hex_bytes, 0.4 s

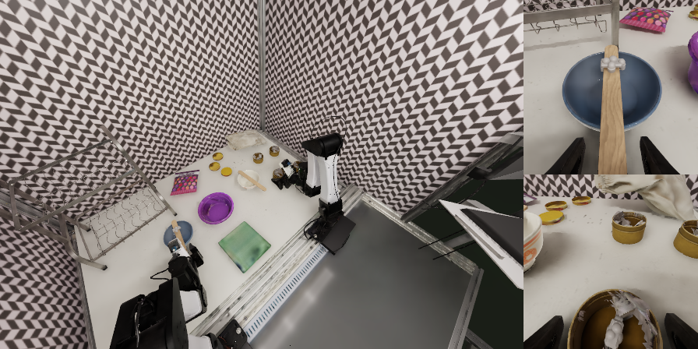R 92 746 618, -73 37 58, 62 0 78, 95. L -310 726 211, -50 45 74, 83 -1 56, 51. Camera 765, 0 77 64, 100 0 0

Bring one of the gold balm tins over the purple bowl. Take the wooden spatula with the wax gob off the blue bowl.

8008057FB7F67FF7FD0A680D8027FE7FD8097F284E
